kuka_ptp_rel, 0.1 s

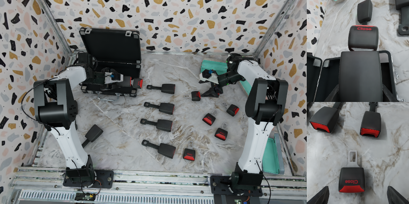R joints -2 133 105 -66 -48 -96, 440 -193 69, -1 74 -67, 100 4 4, 75. L joints 6 116 80 -33 54 99, 445 220 97, 31 -77 -55, -88 -2 -47, 48. Camera -94 32 823, 51 2 -86, 5 -100 0

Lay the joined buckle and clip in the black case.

R: GRIP(76.4)
L: PTP_REL {A1 0.53, A2 1.48, A3 2.18, A4 -0.86, A5 0.40, A6 1.02}
L: GRIP(5.7)
